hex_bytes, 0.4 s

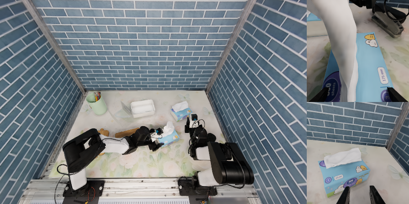R 257 683 424, 5 17 98, 99 -15 -2, 30. L 54 751 312, 81 50 30, 34 1 -94, 76. Camera 797, 1 77 64, 100 -1 0

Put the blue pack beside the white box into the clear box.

800800800800800800AD88C67FD7837FD82F80E9F2
